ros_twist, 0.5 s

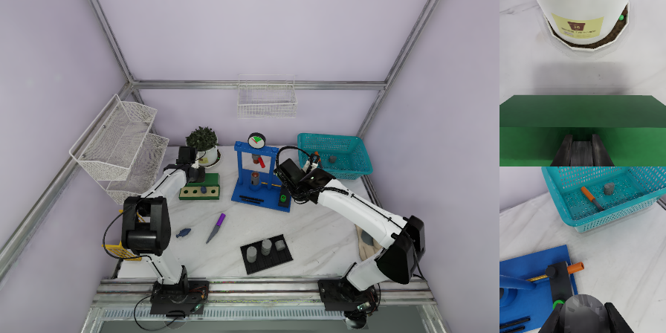R 332 -157 223, 66 -32 -69, -47 -88 -4, 36. L 448 292 112, 56 1 -83, 1 -100 -1, 16. Camera -117 57 869, 63 -1 -77, -1 -100 0

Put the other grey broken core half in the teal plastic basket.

right_twist: {linear: {x: 0.039, y: -0.102, z: 0.010}, angular: {x: 0.00, y: 0.01, z: -0.04}}
right_gripper: {position: 0.030}
left_twist: {linear: {x: 0.028, y: 0.000, z: -0.009}, angular: {x: 0.00, y: 0.07, z: 0.00}}
left_gripper: {position: 0.015}
